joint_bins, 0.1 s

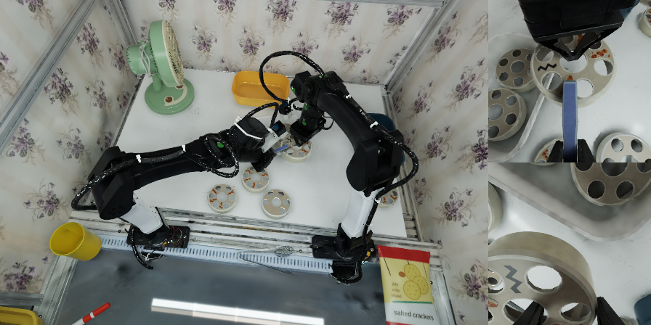R joints 23 110 102 -84 1 -22, 317 -157 155, -1 -1 -100, 73 -69 0, 40. L joints -56 86 63 -18 1 0, 243 -52 180, 42 -62 -66, -83 -56 0, 10. Camera -196 8 894, 49 3 -87, 7 -100 0

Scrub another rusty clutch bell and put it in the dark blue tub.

128 128 128 128 128 128 0 128 131 127 128 128 128 0
